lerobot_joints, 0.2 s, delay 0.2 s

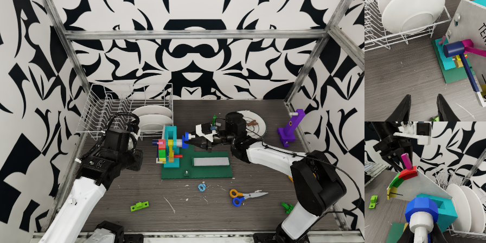R joints 30 99 59 27 -57 -27, 316 41 234, 4 99 -13, 96 0 28, 18. L joints -14 55 55 -48 -1 0, 262 233 212, 62 -17 -77, -26 -97 0, 33. Camera -125 73 887, 63 -2 -78, -1 -100 1
{"right_j1.pos": 30.3, "right_j2.pos": 98.8, "right_j3.pos": 58.7, "right_j4.pos": 26.9, "right_j5.pos": -57.1, "right_j6.pos": -27.1, "right_grip.pos": 20, "left_j1.pos": -14.5, "left_j2.pos": 55.4, "left_j3.pos": 55.4, "left_j4.pos": -48.3, "left_j5.pos": -1.1, "left_j6.pos": 0.0, "left_grip.pos": 37}

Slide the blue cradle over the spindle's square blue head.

{"right_j1.pos": 30.3, "right_j2.pos": 100.2, "right_j3.pos": 57.8, "right_j4.pos": 28.2, "right_j5.pos": -57.1, "right_j6.pos": -27.2, "right_grip.pos": 4, "left_j1.pos": -14.5, "left_j2.pos": 55.4, "left_j3.pos": 55.4, "left_j4.pos": -48.3, "left_j5.pos": -1.1, "left_j6.pos": 0.0, "left_grip.pos": 37}
